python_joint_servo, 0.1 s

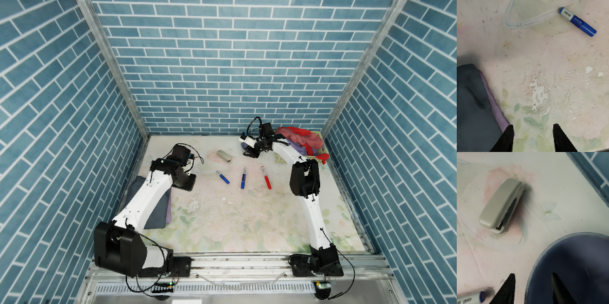R joints 16 148 131 -42 -29 -41, 564 -52 71, 30 60 -74, 91 -41 4, 37. L joints -14 79 68 -61 0 0, 289 231 175, 31 -8 -95, -25 -97 0, 42. Camera -125 69 895, 64 -2 -77, -1 -100 2
right.servo_j([0.280, 2.576, 2.291, -0.730, -0.507, -0.724])
right.gripper.move(0.037)
left.servo_j([-0.244, 1.375, 1.195, -1.065, 0.001, 0.008])
left.gripper.move(0.042)

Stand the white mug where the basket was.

right.servo_j([0.265, 2.524, 2.298, -0.800, -0.517, -0.735])
right.gripper.move(0.038)
left.gripper.move(0.043)
